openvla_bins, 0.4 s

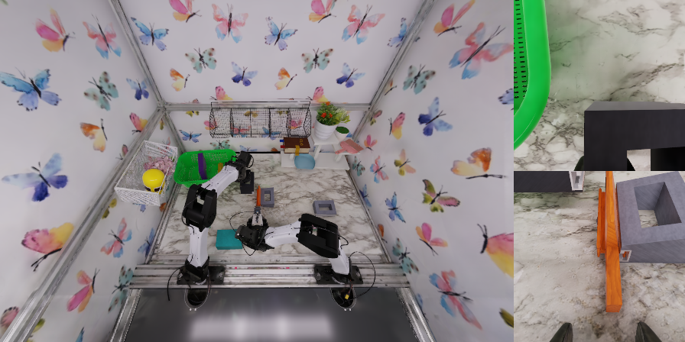R 3 251 894, 0 -35 94, 100 1 0, 41. L -83 40 972, -1 20 98, 100 1 0, 20. Camera 888, 0 -64 -77

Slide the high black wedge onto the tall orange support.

130 123 144 128 128 128 109 128 128 128 128 128 128 0
